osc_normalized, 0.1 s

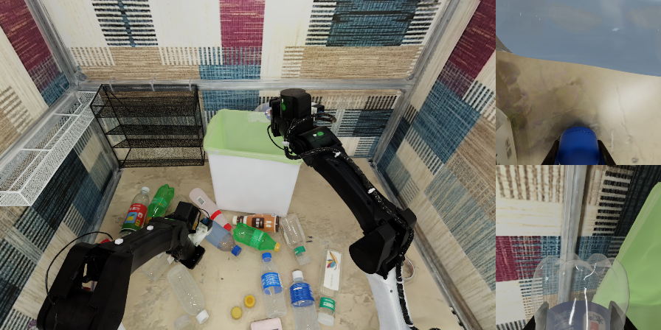R 587 -67 388, 97 8 -22, -21 -11 -97, 51. L 301 207 21, 15 -10 -98, -58 -81 0, 29. Camera -64 62 804, 70 -5 -71, -5 -100 1

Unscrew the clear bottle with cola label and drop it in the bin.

[-0.001, 0.001, 0.002, -0.006, -0.006, -0.007, -0.93, -0.003, 0.003, 0.000, -0.011, -0.003, 0.003, 0.09]
